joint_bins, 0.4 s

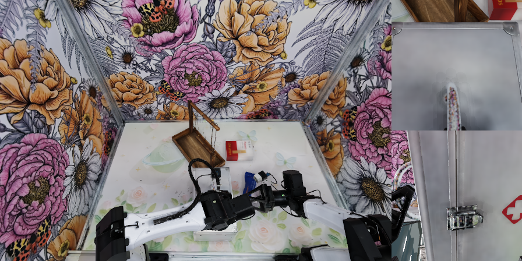R joints 8 81 24 7 -78 41, 205 -109 133, -1 99 -17, 0 -17 -99, 92. L joints -71 91 74 -57 -41 -66, 209 29 192, 69 2 -72, 2 -100 -1, 8. Camera -71 75 892, 64 3 -77, 2 -100 -3

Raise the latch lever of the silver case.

149 140 121 189 146 172 255 128 128 128 128 128 128 0
